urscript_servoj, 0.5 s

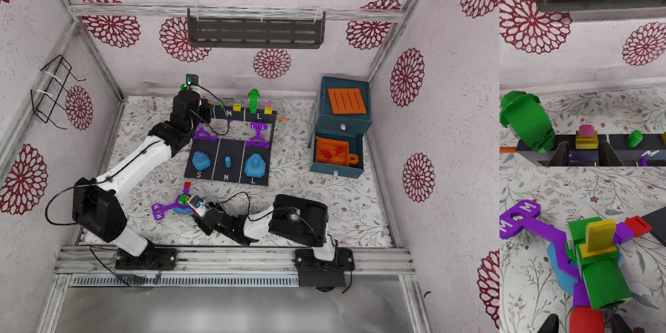R joints 76 113 46 35 17 13, 161 140 48, 48 71 -51, 83 -56 -1, 42. L joints -29 93 79 -11 -21 -9, 460 121 306, 92 -9 -37, -11 -99 -1, 27. Camera -150 -33 972, 48 -1 -88, 0 -100 2
servoj([1.3220, 1.9675, 0.7988, 0.6063, 0.2914, 0.2193]) # right
rq_move(142) # right
servoj([-0.4995, 1.6157, 1.3788, -0.1986, -0.3722, -0.1565]) # left
rq_move(182) # left

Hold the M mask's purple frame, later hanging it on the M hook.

servoj([1.3214, 1.9390, 0.8145, 0.5443, 0.2994, 0.2197]) # right
rq_move(255) # right
servoj([-0.5006, 1.6229, 1.3873, -0.2033, -0.3706, -0.1650]) # left
